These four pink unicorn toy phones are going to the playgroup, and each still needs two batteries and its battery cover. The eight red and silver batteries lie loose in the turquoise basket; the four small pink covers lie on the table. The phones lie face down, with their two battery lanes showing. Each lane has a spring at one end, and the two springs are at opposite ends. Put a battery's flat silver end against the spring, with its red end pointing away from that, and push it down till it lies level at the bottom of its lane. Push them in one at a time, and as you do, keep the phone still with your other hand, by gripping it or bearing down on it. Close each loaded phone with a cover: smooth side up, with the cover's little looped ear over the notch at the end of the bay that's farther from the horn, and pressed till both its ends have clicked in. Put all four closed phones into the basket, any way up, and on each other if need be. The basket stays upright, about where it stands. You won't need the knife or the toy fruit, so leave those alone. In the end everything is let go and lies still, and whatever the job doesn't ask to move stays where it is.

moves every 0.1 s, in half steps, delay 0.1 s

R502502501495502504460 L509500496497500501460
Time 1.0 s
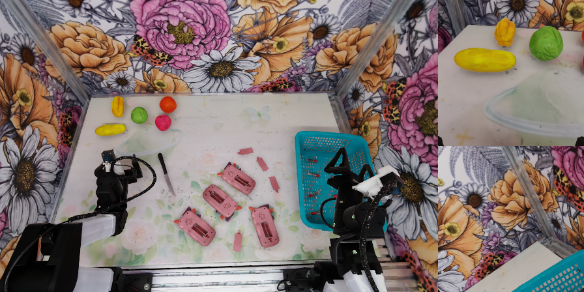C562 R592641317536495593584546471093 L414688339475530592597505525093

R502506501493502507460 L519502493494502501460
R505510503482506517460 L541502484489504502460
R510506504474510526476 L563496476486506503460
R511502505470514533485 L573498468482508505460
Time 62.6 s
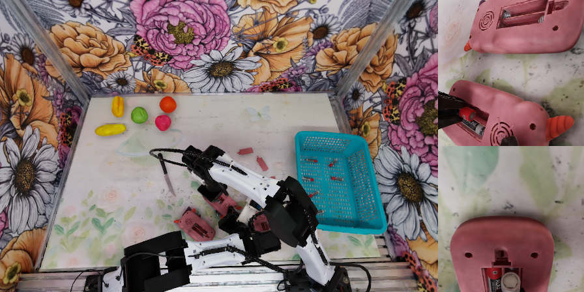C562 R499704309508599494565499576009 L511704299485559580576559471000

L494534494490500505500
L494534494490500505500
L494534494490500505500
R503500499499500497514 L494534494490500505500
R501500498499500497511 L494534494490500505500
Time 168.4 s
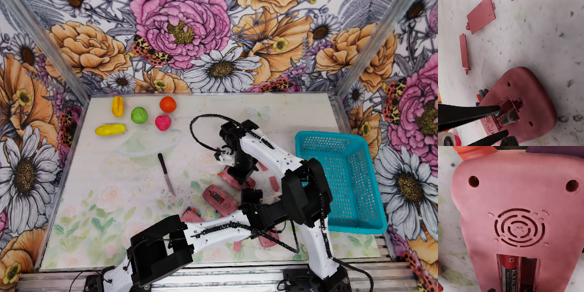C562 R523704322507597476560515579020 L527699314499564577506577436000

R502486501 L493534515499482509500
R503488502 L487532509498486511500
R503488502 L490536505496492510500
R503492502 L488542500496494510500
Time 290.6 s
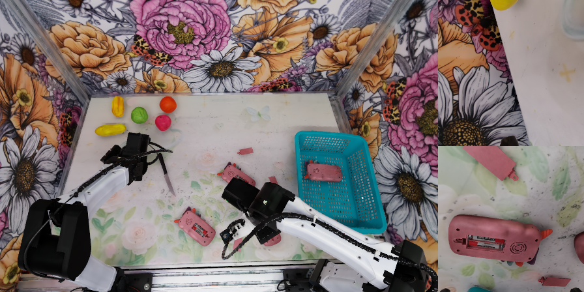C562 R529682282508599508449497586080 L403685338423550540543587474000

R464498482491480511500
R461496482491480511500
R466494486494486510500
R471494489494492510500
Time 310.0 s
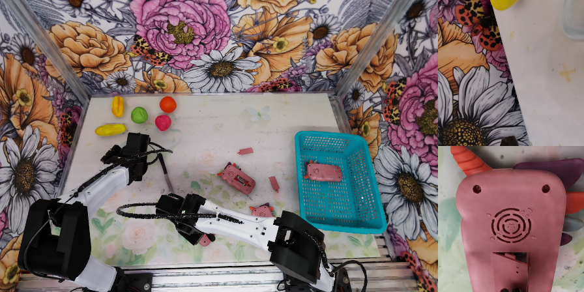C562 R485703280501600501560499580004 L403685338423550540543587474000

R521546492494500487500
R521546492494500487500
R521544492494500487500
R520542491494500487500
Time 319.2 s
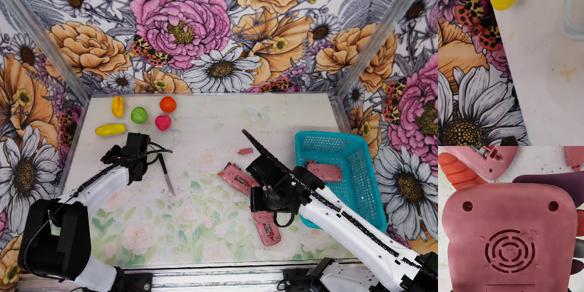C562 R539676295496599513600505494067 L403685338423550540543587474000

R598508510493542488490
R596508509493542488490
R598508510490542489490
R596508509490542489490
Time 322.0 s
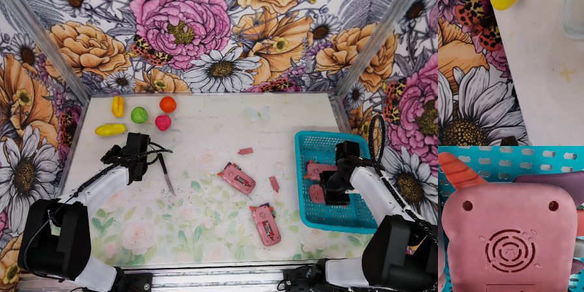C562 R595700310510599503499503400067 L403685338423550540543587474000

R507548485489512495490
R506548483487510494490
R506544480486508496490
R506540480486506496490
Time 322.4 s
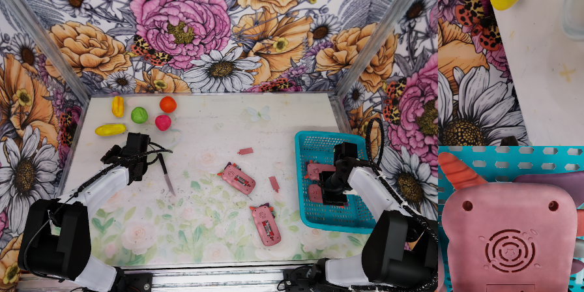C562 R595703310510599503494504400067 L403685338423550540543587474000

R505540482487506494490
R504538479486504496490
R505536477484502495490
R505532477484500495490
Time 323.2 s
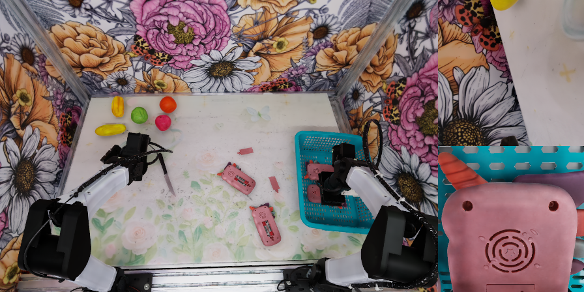C562 R596706310510599501491502400067 L403685338423550540543587474000

R502514485492500497490
R503504492
R500504493
R500502493
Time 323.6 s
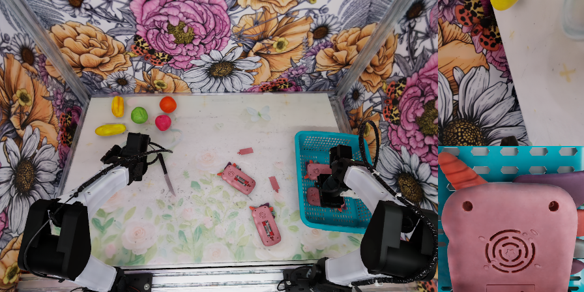C562 R596708309512599498491499400067 L403685338423550540543587474000

R500502493
R499502497500500500514
R499502502500500500514
R499502502500500500513
R499496509
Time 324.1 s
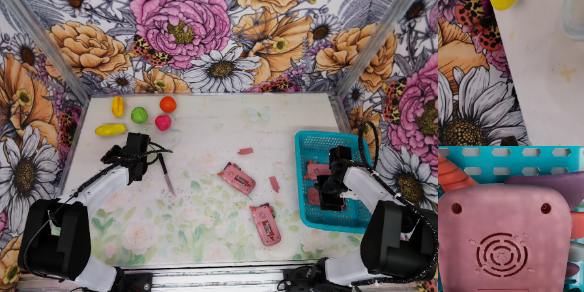C562 R596709308512599497491498400080 L403685338423550540543587474000

R499482509
R499466509
R498424511
R499380516
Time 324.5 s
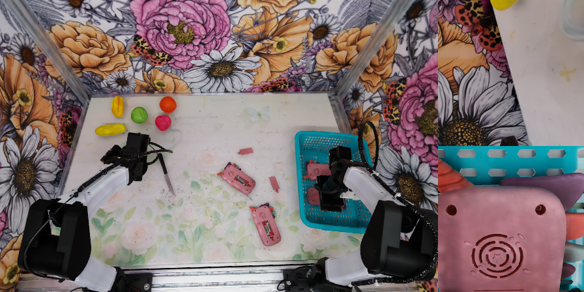C562 R596707307512599495491496401080 L403685338423550540543587474000

R491348525508498503500
R479342522507498504500
R455378519500496507500
R436412518498494511500
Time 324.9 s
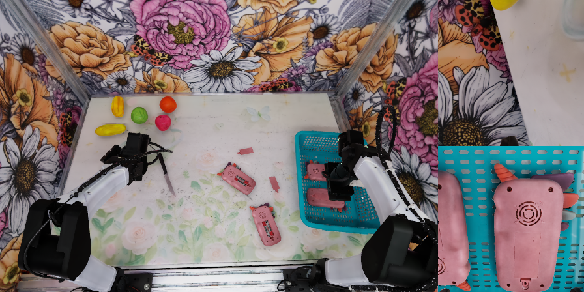C562 R595686313513599500492501400080 L403685338423550540543587474000

R424444523497494512500
R420464532498494515500
R418476543498496515500
R417480549502496515500
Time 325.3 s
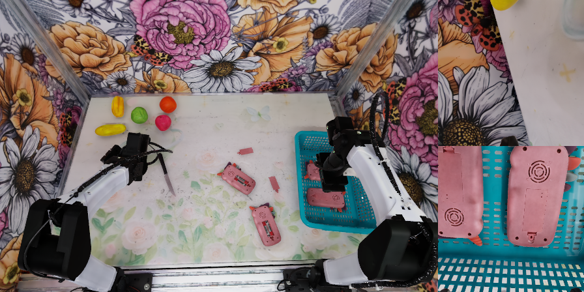C562 R586681317512599499497499400080 L403685338423550540543587474000

R414478552504496517500
R414478552504496517500
R413478554504498517500
R413480554505496518500
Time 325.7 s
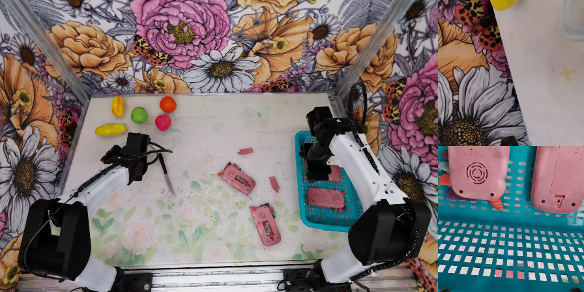C562 R574680325508600499501499400080 L403685338423550540543587474000

R413480551504496519500
R414480549504496519500
R413480551506496520500
R411480550506494520500
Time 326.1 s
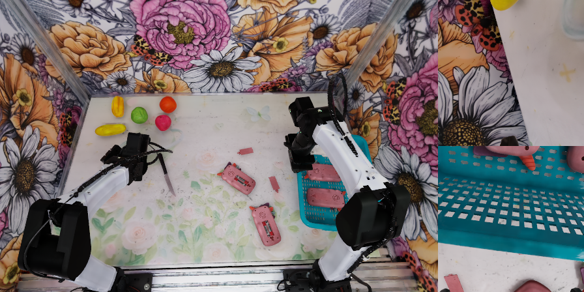C562 R561680334504600502505502400080 L403685338423550540543587474000

R411480550506494520500
R411480550508494521500
R409480549508492521500
R410480547508492521500
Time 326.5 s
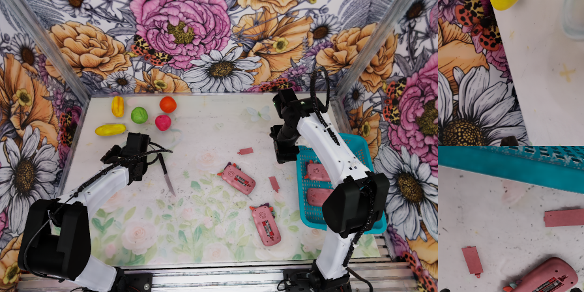C562 R551679341499600505509505400080 L403685338423550540543587474000

R409480549508492521500
R409482549508492521500
R410492547506490520500
R413502544503490521500
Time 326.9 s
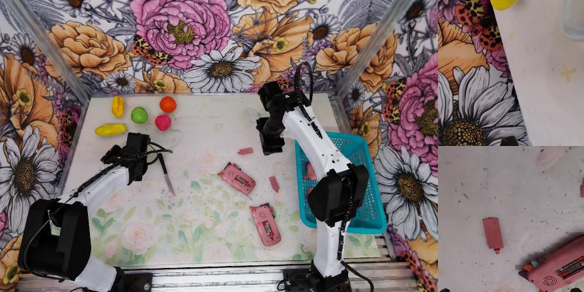C562 R537679350492599509513510401080 L403685338423550540543587474000

R421522538497488519500
R430536531493488519500
R447546520488488516500
R460544507487488513500
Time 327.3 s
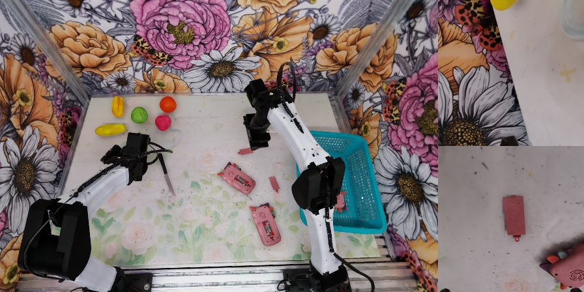C562 R529687356488599506516508402080 L403685338423550540543587474000

R468534501488488511500
R475512498492490512500
R476504501495490511500
R477504499495492511500
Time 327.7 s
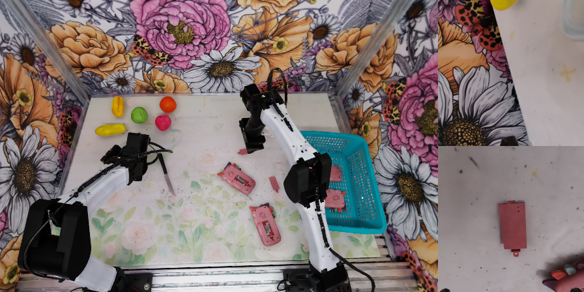C562 R527694357487599500519502402080 L403685338423550540543587474000

R479508499495492511500
R481510497494492510500
R482508498495492511500
R481504500496494510500
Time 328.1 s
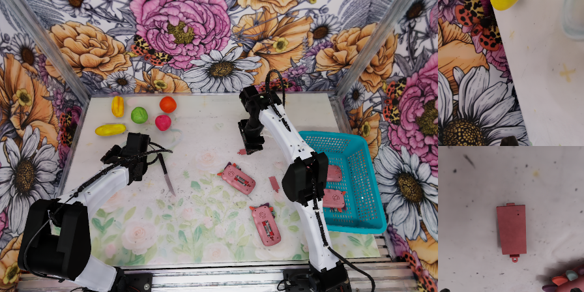C562 R527697357487599497520499402080 L403685338423550540543587474000

R483502501496494510500
R483504501496494510500
R484502499496494510500
R485498498498494511500
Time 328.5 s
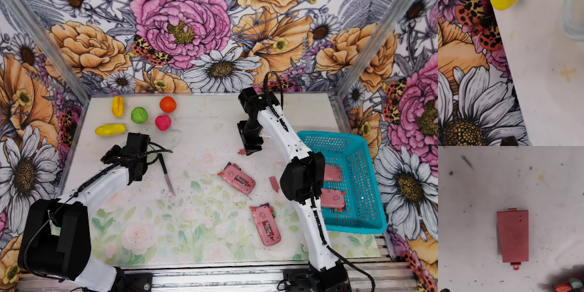C562 R527700357488599495521498402080 L403685338423550540543587474000

R484490499498494511500
R484490499498496511500
R484490499498496511500
R484490499498496511500
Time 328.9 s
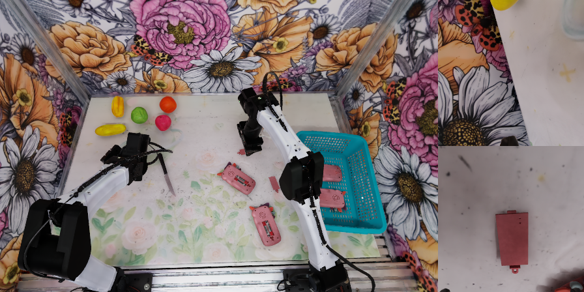C562 R526700357488599495522497402080 L403685338423550540543587474000

R487490499499496509500
R491492499500498507500
R497498498
hold
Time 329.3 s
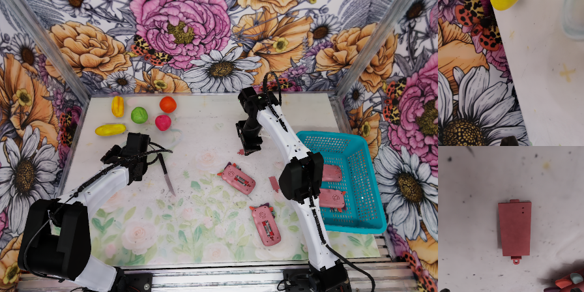C562 R525699357484598494524498403080 L403685338423550540543587474000

hold
hold
R502496501
R501492503
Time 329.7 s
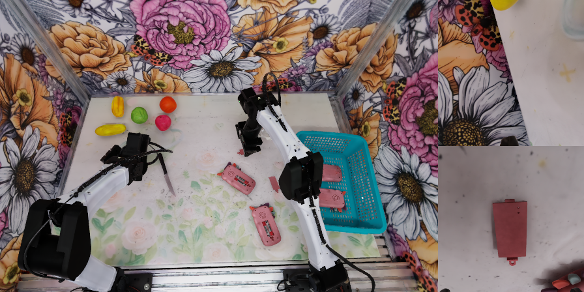C562 R525700356484598492524496403080 L403685338423550540543587474000

R500490504
R500492504
R505502503505498496460
R511514502506494490460
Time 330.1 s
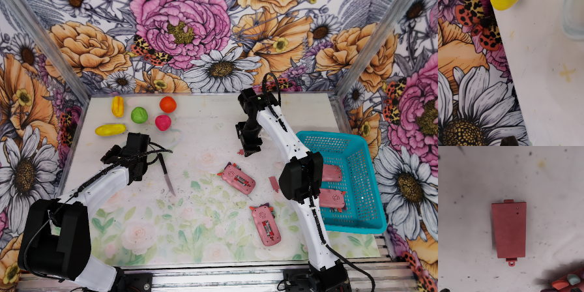C562 R525700356484598492524496403062 L403685338423550540543587474000

R515526502505494489479
R515522507509494489500
R511514512513494491500
R509510513513496491500
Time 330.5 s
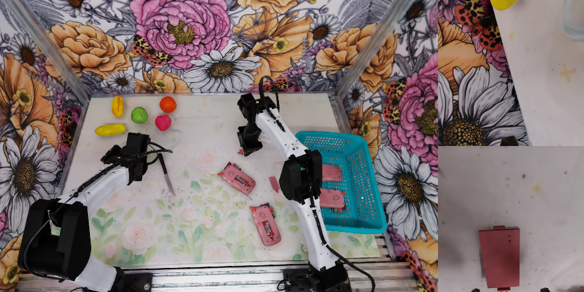C562 R527707355488599490525493404040 L403685338423550540543587474000

R506502516513496494500
R505498515513496494500
R504500512510496495500
R502500511508498495500
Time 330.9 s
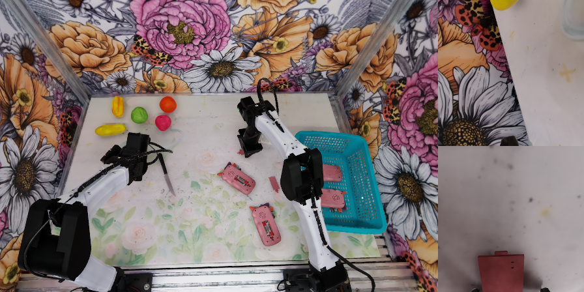C562 R528710355490599492527495404040 L403685338423550540543587474000

R502504508508498495500
R501504506505498496500
R502504504505498496500
R502502504
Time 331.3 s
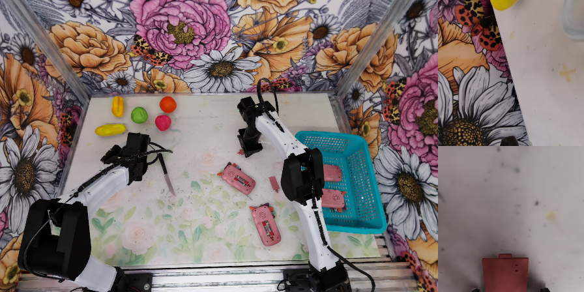C562 R528710356490599493527496404040 L403685338423550540543587474000

R502504504
R502502504
R502504504
R502502504
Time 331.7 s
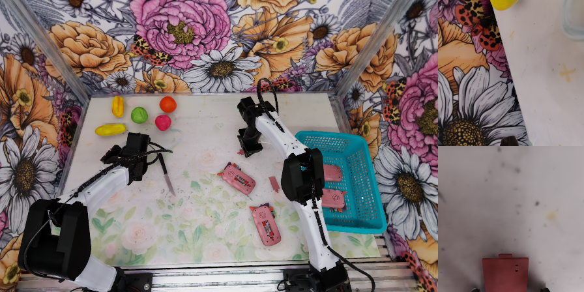C562 R528710356490599494527497404040 L403685338423550540543587474000

R502502504
R502502504
hold
R501502503500500500460
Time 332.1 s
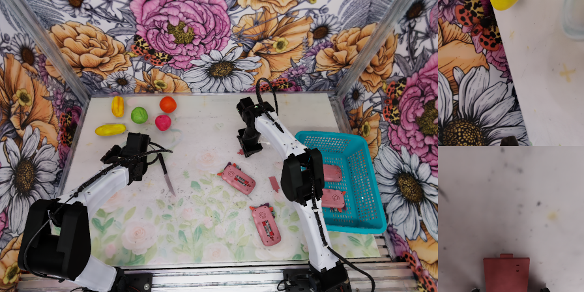C562 R528710356491599495528497404040 L403685338423550540543587474000

R502502501500500500460
R500502496497500501477
R502502494496502500477
R502502494496502500477
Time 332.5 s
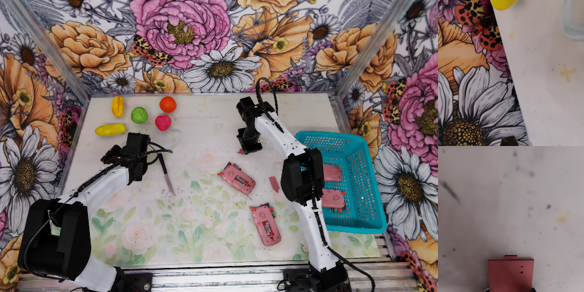C562 R528710357492600497528499404023 L403685338423550540543587474000

R502502494
R500502496
R500502496
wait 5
R497500505
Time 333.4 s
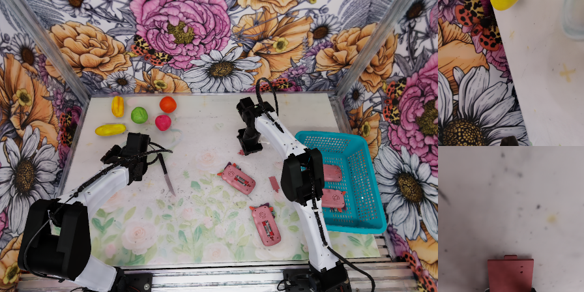C562 R528710356492600495528497404023 L403685338423550540543587474000

R497502505
R495502504
R497506501
R497504501
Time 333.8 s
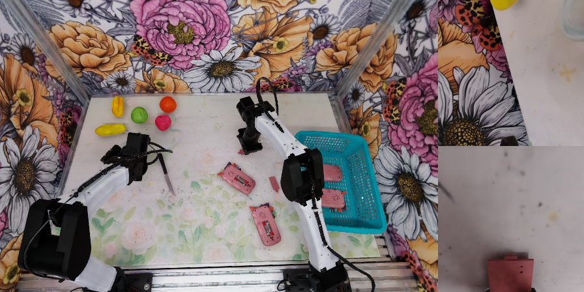C562 R528710356492600495527498404023 L403685338423550540543587474000

R499504502
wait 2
R500488500
R500472500
R499452502503486499490
R501438498504472500490
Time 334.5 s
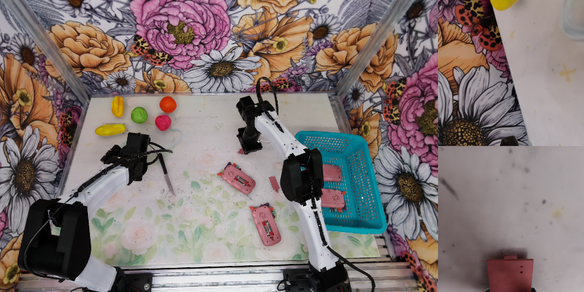C562 R527709357491600496527498404023 L403685338423550540543587474000

R502446489504456498490
R504458479502448497490
R504466472502442497490
R499464468504440498490
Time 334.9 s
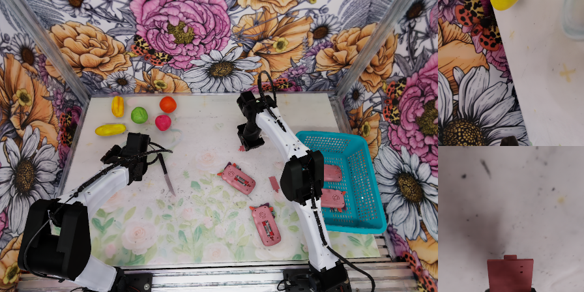C562 R527703356492600496546500411023 L403685338423550540543587474000

R498462463505438496490
R494450461508436498490
R495444463510436499490
R495444466512436500490
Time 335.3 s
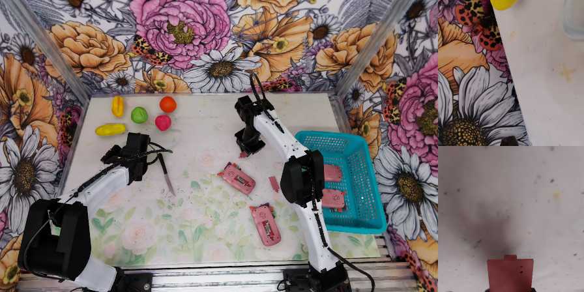C562 R527704350494599490566496425023 L403685338423550540543587474000

R498448470513438499490
R498454470513438499490
R498456470513438499490
R498456470513436499490
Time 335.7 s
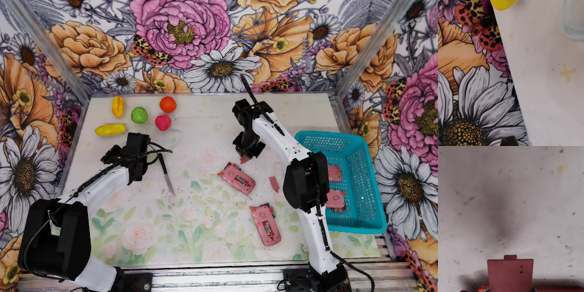C562 R526701344497599489584497446023 L403685338423550540543587474000

R498456470512436500490
R498456470512436500490
R498456470512438500490
R498456470512438500490
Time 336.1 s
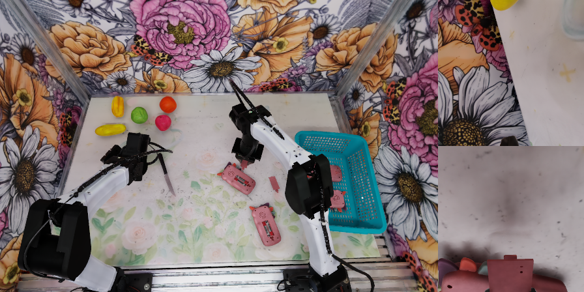C562 R525700337500599488597497475023 L403685338423550540543587474000

R498458470511438502490
R499458468509438501490
R499460468509438501490
R498460466509436501490
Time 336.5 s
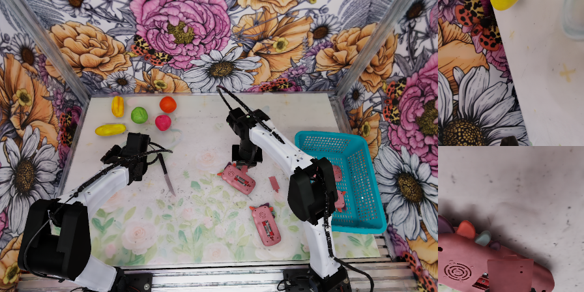C562 R524698333501599488600499499023 L403685338423550540543587474000

R498462466509436501490
R498462466509438501490
R499464468509438501490
R501468469508438503490
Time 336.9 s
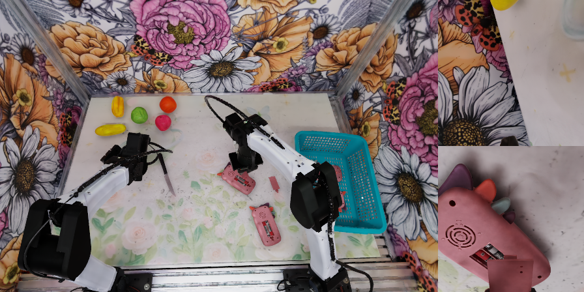C562 R523696326504599489595499530023 L403685338423550540543587474000

R502476475508438503490
R503482481506438502490
R503490488506440502490
R503494492506444502490
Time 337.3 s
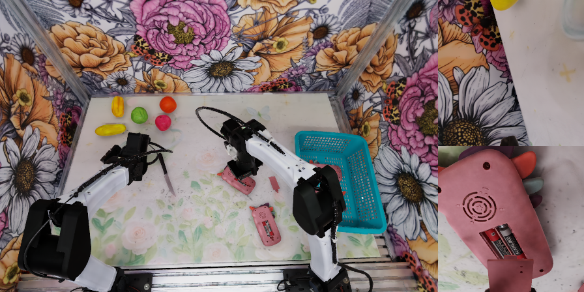C562 R523697323506599489585501552023 L403685338423550540543587474000

R503492495506452502490
R502492497508458503490
R503492499508462503490
R503494499506464502490
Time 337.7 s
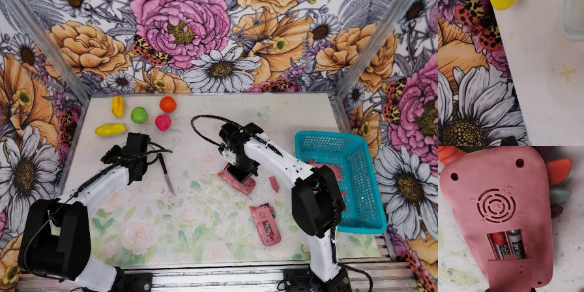C562 R523699322507599490573502569023 L403685338423550540543587474000

R502490501506468502490
R501490498506472502490
R502490497506480502490
R503488495504486500490
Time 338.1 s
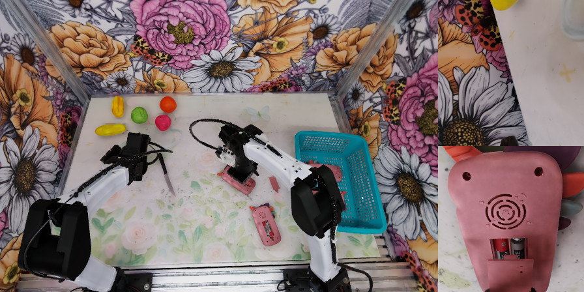C562 R523701323507599491563502577023 L403685338423550540543587474000

R502484497504490500490
R504482498504492500490
R504482498504494500490
R504482498504494500490
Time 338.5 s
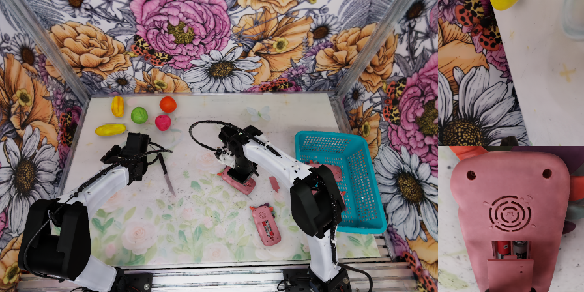C562 R523701322507599491561502579023 L403685338423550540543587474000

R502482497504496500490
R501482498
R501488498
R501496498
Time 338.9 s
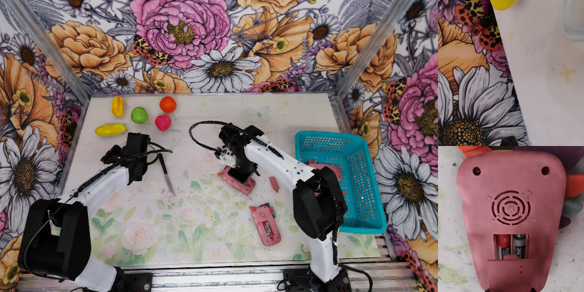C562 R523699323507600494559501580023 L403685338423550540543587474000

hold
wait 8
R501510498
R502518497
R501516498
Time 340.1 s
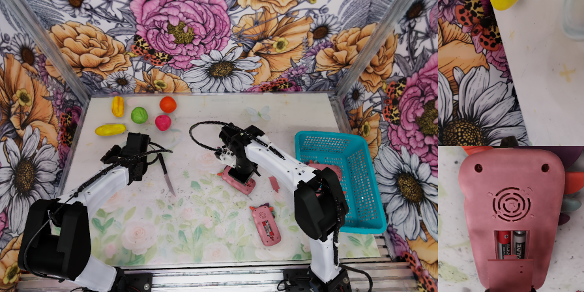C562 R524699322507600493559501581023 L403685338423550540543587474000

R498516503
R495516508
R496520507
R497522505
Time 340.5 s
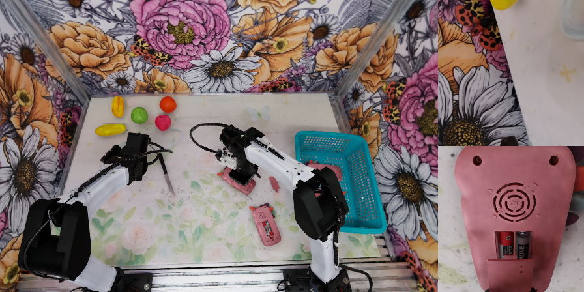C562 R524701321508599493559501581023 L403685338423550540543587474000

R497522505
R496522507
R497518505
R497516505
